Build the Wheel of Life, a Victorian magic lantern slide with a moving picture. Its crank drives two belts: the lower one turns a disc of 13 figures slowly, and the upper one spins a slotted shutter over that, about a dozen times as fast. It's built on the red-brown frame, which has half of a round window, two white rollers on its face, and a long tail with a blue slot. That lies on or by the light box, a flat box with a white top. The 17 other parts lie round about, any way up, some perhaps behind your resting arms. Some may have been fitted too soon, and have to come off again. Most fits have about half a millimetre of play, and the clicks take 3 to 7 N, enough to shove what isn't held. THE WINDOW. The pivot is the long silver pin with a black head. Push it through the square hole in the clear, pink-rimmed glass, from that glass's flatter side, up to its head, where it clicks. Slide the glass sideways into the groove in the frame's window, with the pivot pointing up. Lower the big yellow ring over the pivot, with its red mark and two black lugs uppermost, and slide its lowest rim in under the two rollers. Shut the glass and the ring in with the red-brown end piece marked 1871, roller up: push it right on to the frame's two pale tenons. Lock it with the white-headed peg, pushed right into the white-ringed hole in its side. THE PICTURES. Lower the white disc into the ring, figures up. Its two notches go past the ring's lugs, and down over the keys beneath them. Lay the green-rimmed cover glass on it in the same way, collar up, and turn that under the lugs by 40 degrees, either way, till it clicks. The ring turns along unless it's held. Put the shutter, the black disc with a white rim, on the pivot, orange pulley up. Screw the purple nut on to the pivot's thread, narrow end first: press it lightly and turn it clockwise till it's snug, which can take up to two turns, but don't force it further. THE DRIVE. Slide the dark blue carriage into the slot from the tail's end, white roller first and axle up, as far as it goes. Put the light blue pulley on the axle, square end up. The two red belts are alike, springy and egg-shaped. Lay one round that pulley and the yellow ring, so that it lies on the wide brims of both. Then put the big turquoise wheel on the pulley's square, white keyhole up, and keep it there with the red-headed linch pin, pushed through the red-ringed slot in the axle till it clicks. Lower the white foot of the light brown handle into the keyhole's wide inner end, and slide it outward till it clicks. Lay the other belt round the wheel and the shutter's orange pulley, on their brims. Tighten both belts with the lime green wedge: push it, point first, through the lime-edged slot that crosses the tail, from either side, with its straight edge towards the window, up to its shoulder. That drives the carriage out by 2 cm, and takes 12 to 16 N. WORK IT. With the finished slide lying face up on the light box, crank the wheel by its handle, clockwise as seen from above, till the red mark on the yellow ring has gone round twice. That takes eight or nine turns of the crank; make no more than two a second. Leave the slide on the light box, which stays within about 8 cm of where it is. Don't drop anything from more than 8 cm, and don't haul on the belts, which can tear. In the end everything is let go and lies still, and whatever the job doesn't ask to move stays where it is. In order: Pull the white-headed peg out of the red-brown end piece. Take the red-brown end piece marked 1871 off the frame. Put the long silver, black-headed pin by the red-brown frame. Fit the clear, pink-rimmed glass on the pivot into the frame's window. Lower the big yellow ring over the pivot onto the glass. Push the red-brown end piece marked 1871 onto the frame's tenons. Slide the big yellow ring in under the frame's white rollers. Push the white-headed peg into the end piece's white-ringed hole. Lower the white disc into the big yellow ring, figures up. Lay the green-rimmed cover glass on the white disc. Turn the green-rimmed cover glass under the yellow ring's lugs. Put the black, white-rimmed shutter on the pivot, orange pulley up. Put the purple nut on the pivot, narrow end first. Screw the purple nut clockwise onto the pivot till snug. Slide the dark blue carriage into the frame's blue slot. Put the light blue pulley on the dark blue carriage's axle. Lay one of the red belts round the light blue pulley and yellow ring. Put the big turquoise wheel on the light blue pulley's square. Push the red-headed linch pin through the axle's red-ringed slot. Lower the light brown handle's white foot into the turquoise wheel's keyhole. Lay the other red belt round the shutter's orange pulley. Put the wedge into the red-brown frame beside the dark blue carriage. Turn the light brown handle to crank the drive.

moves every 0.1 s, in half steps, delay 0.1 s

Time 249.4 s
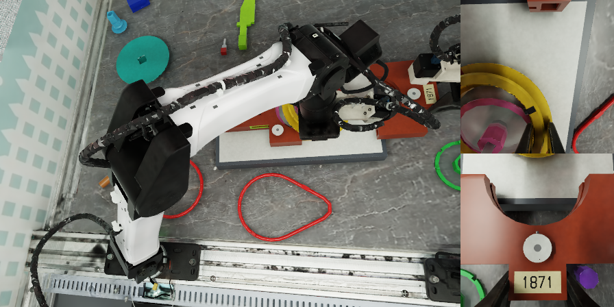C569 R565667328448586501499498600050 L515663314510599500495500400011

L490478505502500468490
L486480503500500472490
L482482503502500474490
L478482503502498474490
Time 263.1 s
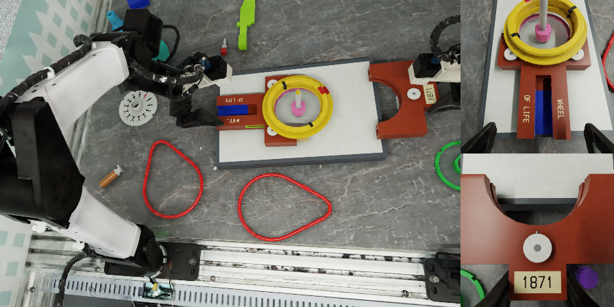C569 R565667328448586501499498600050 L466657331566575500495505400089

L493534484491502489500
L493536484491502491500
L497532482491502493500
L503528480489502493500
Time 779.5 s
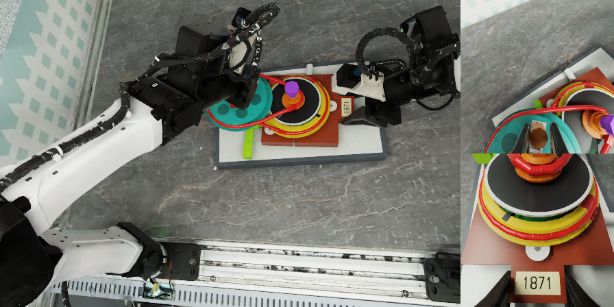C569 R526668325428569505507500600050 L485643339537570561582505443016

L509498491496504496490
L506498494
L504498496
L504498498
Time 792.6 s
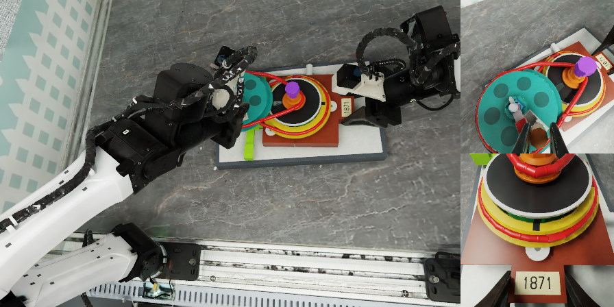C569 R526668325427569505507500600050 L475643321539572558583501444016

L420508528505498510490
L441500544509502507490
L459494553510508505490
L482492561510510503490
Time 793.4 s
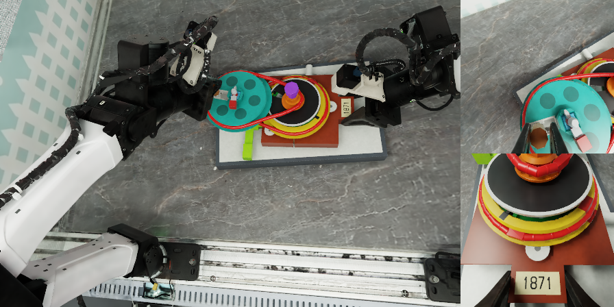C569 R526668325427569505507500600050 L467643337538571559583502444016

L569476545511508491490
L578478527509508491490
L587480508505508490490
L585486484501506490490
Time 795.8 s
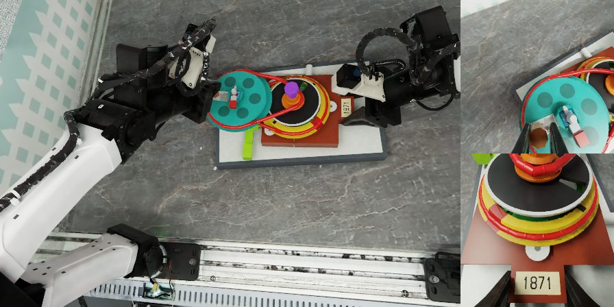C569 R526668325427568505507500600050 L466643336538571559583502444016

L560474552512508493490
L572476533509508491490
L581480519507506489490
L584484496503506490490
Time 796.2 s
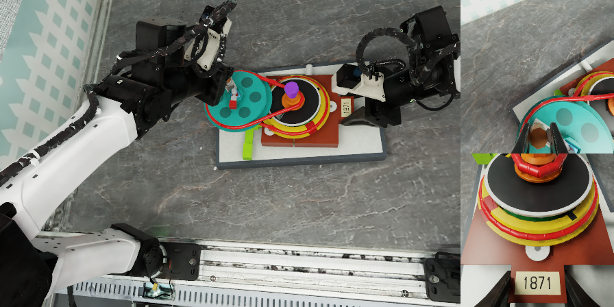C569 R526668325427568505507500600050 L474643342539571559581504442016

L587490476499506488490
L579494455495508488490
L570500437491508489490
L549506421489506493490
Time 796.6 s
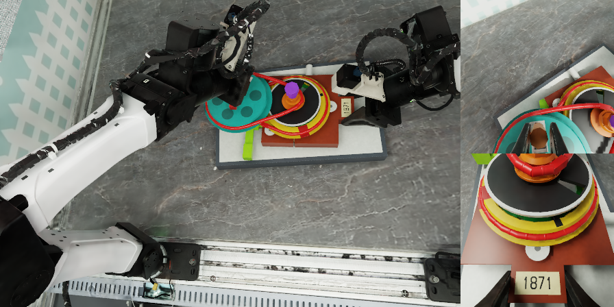C569 R526668325427569505507500600050 L484643339539571559581504442016

L528512410488504495490
L503516404488504497490
L479520403488502499490
L454524413488500503490
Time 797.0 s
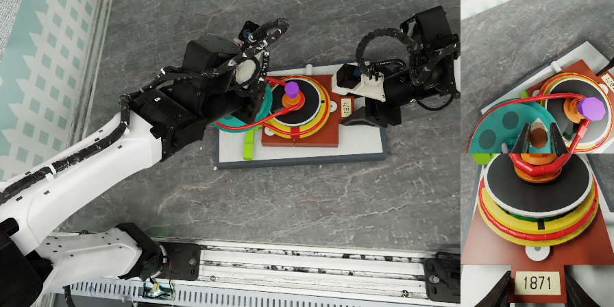C569 R526668325427569505507500600050 L487643329540571558581503441016

L435526424488498507490
L420524445491496509490
L411524460493496511490
L409520484497496510490
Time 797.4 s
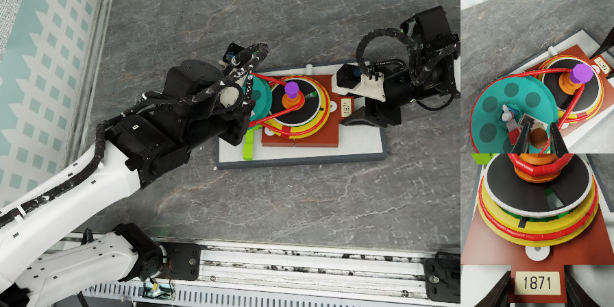C569 R526668325427569505507500600050 L479643322539571558582501443016

L408516504501496510490
L420508528505498510490
L433500543509500507490
L459494553510506505490
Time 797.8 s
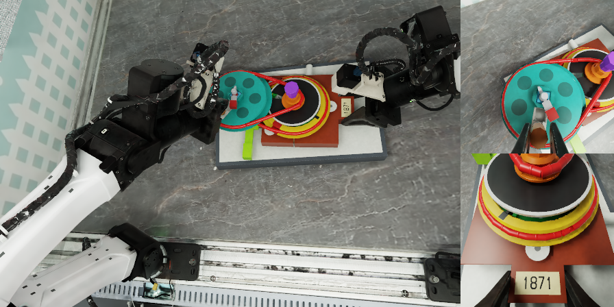C569 R526668325427568505507500600050 L467642326536571560585502447016

L478492558510508503490
L485488547510506505490
L495484544512506503490
L503482540512506501490
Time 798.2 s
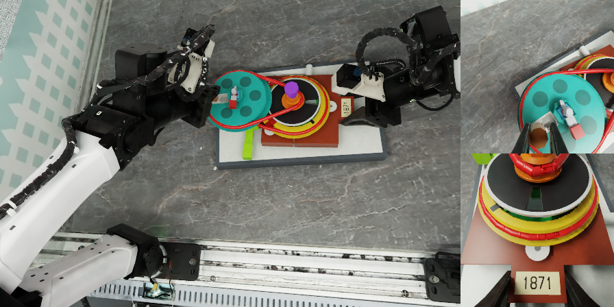C569 R526668325427568505507500600050 L465643333538571560583502444016

L505480542512504501490
L507478542512504499490
L506478534512502499490
L508482526510502497490
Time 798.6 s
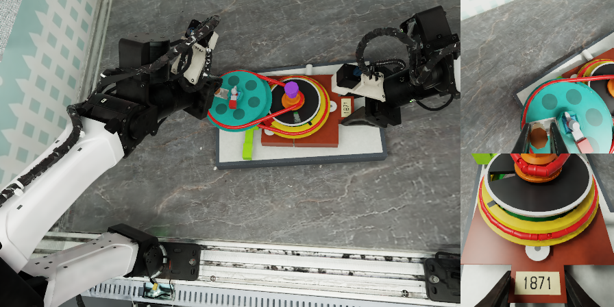C569 R526668325427568505507500600050 L466643337538571559582503443016

L507486518506502498490
L511492515504504498490
L513496511502504498490
L513500507500504498490
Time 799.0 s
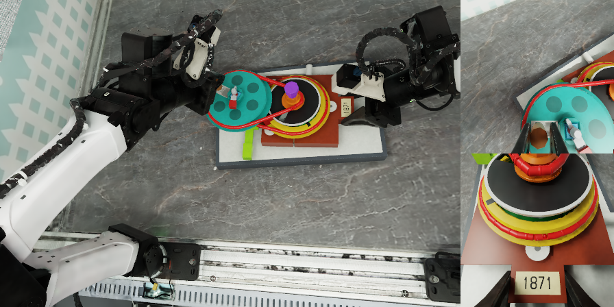C569 R526668325427568505507500600050 L467643338539571558582502443016

L510500503
L508500503
L504498502
L504500502
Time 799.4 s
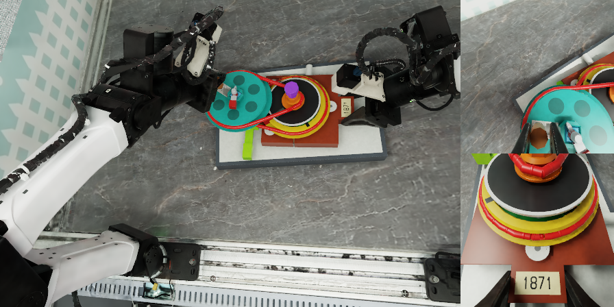C569 R526668325427568505507500600050 L468643339539572558582502443016

L504500502
L504500502
hold
hold
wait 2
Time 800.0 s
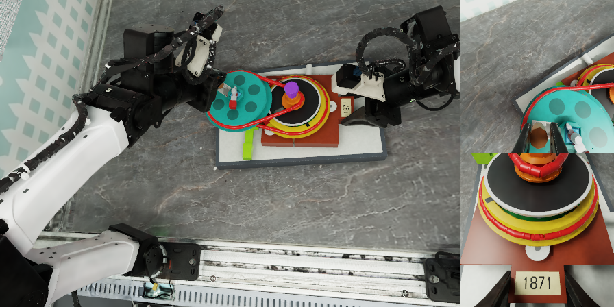C569 R526668325427568505507500600050 L468643339539571558582502443016

hold
hold
hold
hold
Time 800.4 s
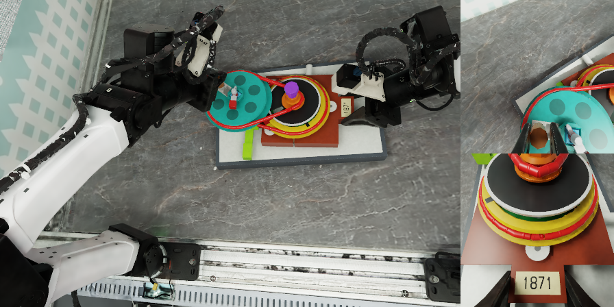C569 R526668325427568505507500600050 L468643339539571558582502442016

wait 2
R496498500 L511492509504504498490
R494494500498502502490 L523484520508508495490
R492494501 L536486522506508496490
R490492503498502504490 L543488519504506496490
R490492503 L541488513
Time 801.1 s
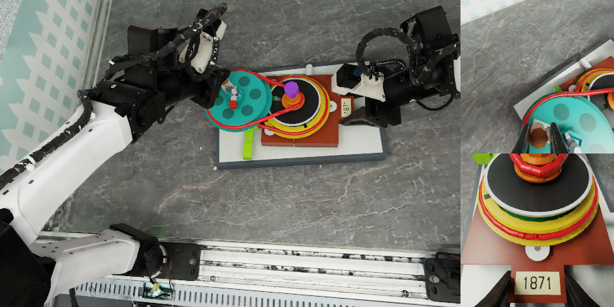C569 R526668325427568505507500600050 L471643341542570558580502440016

R488490503 L534494506498500498490
R488490503 L528498500
R488490503 L524502494494498500490
R488490503 L516502493494498500490
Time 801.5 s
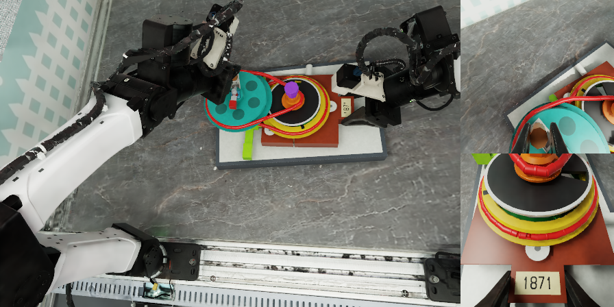C569 R526668325427568505507500600050 L476643342542570558580503440016

R488490503 L508504493492498501490
R490490505498502506490 L499508492492496503490
R494492504500502504490 L499508492492498503490
R496494502 L499508490492498503490
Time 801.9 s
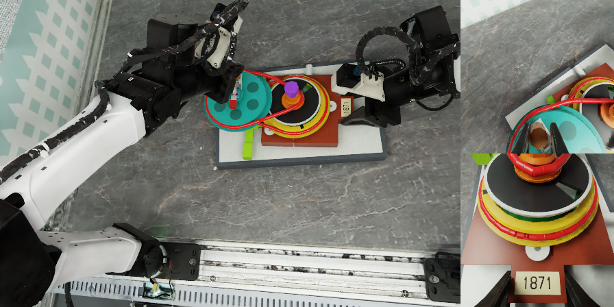C569 R526668325427568505508501600050 L476643342541570558580503440016

R500496502502500502490 L501506492492498501490
R502498502 L502504494494498500490
L502504494494498500490
L502504494494498502490
L502504494494498502490
L502504494
L500504494
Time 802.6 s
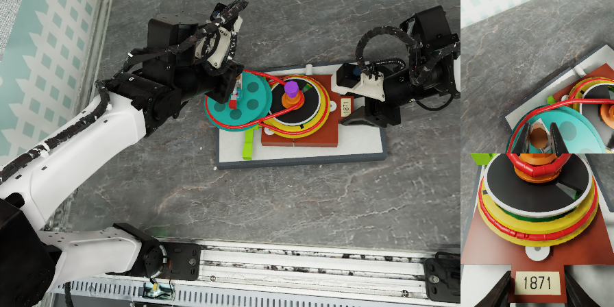C569 R526668325427568505508501600050 L476643342541570558580503441016

L500504494
L500504494
L500504494
L500502494
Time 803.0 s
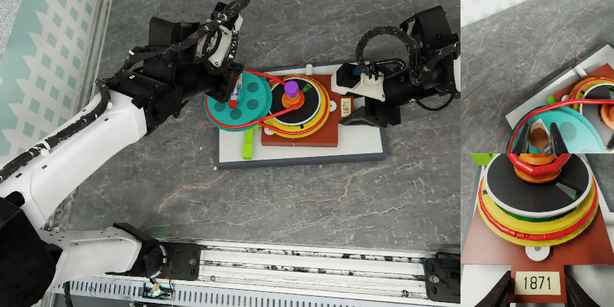C569 R526668325427568505508501600050 L476643343540571558581503441016

L500504494
L500504494
L500504494
L498504496
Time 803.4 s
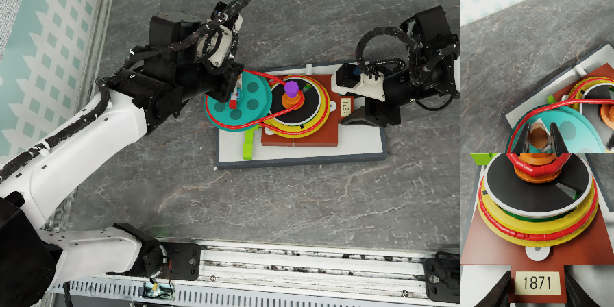C569 R526668325427568505508500600050 L476643342540571558581503441016

L498504496
L498502496
L500502496
L500504496
L498504496
L500502496
L500504496
L498502496
L498502496
L500502496
L500502496
L500504496
L496502498
L494500500
L492500501
L488500501500500500490
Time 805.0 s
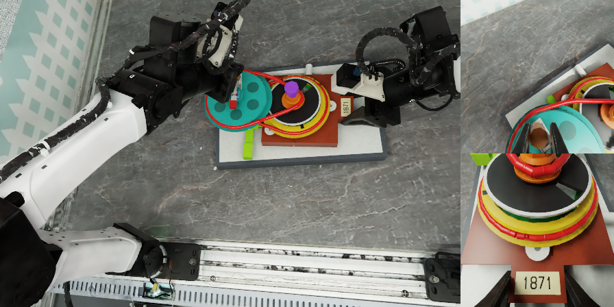C569 R526668325427568506508500600050 L476643342540571558581502441016

L490500501
L494500500
L494500498
L494500498
L494500498
L494500498
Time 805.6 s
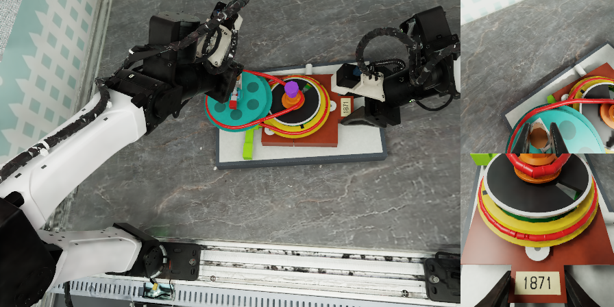C569 R526668325427568506508500600050 L476643342540571557581502441016

L494500500
L496500500
hold
hold
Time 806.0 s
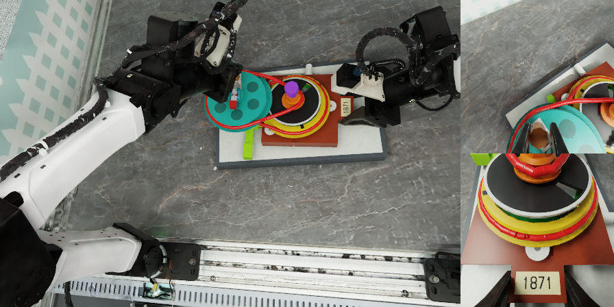C569 R526668325427568506508500600050 L476643342540572557580502441016

hold
hold
R500500500500500500522 L498506496498500502519
R500500502500500500522 L497510492494500502519
R500500500500500500520 L486492477494500502516
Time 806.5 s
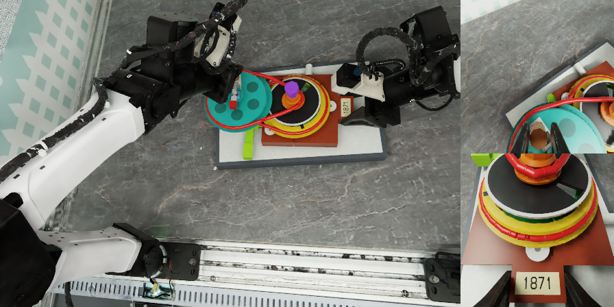C569 R524665325424564505506499600070 L475644341540573555580502440033

R510524501497504488500 L480468469
R534528494491504483500 L474438466
R553520486489504479500 L474422466506500496500
R557512484489502479500 L482434475506502496500
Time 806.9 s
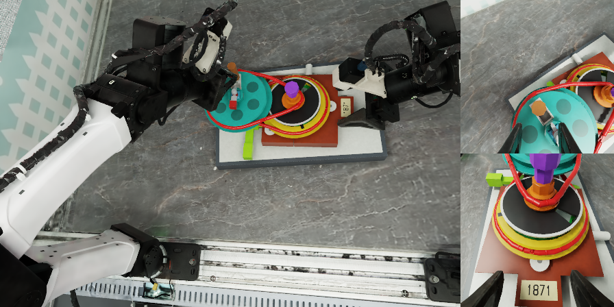C569 R525663324422562504506500600072 L470638335539574555581502441033

R568484491495502480500 L482424475506502496500
R574466497497502482500 L480408473508502495500
R570470495497502482500 L489420483508502495500
R557486488493502482500 L500442496508502495500
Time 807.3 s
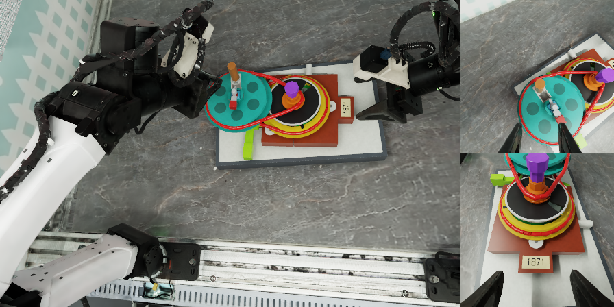C569 R534653327422562509508496600072 L465628329539573557581502442033

R541506479489498483500 L508474505
R535516478487498483500 L509488511
R533516484489500483500 L511484515
R531516488491500483500 L513482517506502498500
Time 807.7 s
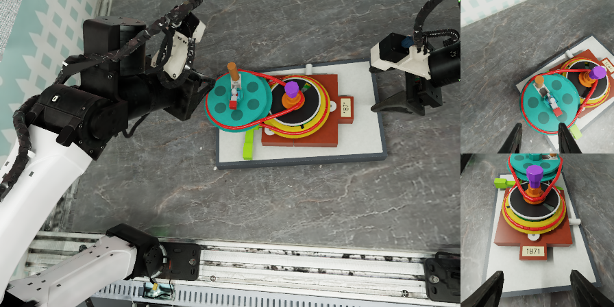C569 R538650326422562508508497600072 L465627327539574556581501441033

R529514490491500483500 L511482519506502498500
R530514492493500482500 L509484515506502498500
R530514492491502483500 L507488512
R525520490491502483500 L507490508
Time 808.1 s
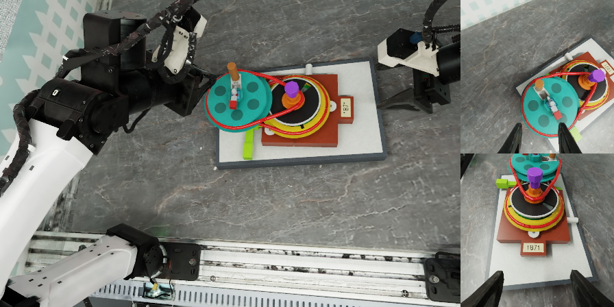C569 R540647326422562508508496600072 L466626329539573556581502441033

R521524491491500483500 L504492506
R517528491491500483500 L502494506
R518528493491500483500 L500498504
R518528493491502483500 L500500502
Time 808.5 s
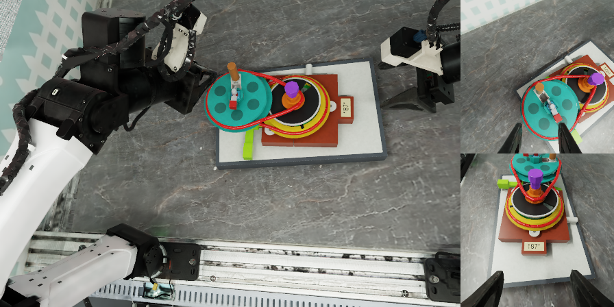C569 R540647325422562508507496600072 L466625330540572557581502441033

R518528493491502483500
R518530495493502484500
R518528497495502484500
R516526501495502486500
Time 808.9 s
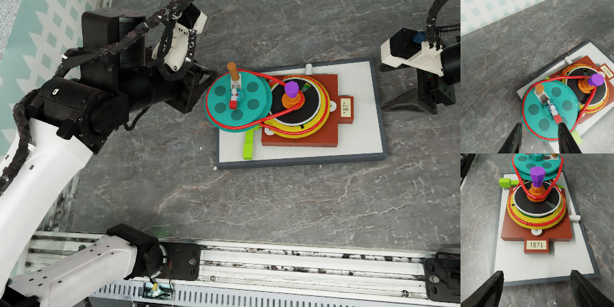C569 R541647324424564507507498600072 L466625330540571557581502441033

R512522501495502488500
R508516501498500494500
R504512502
R500508500
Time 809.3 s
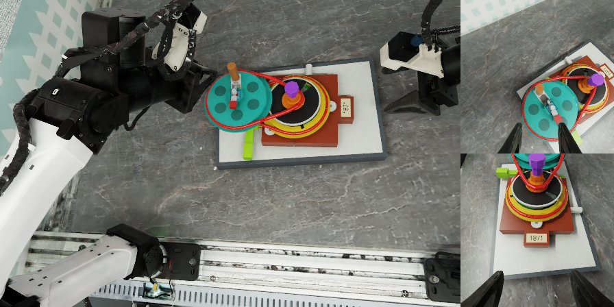C569 R542650324427568506508499600072 L466625330540571557581502441033

hold
hold
hold
hold
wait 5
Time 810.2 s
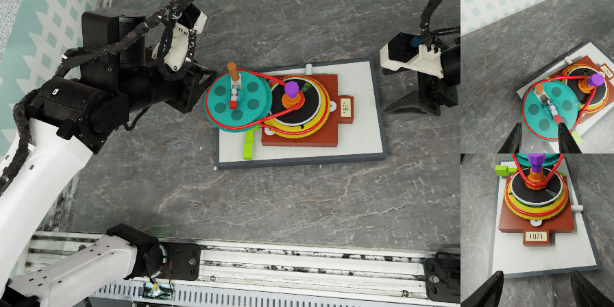C569 R543650325427568506508499600072 L466625330540571557581502441033

hold
hold
hold
hold
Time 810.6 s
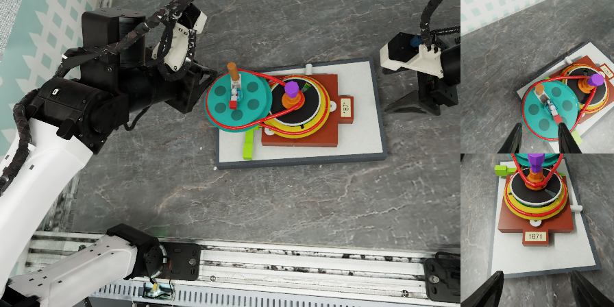C569 R542650325427568507508499600072 L466625330540571557581502441033

done
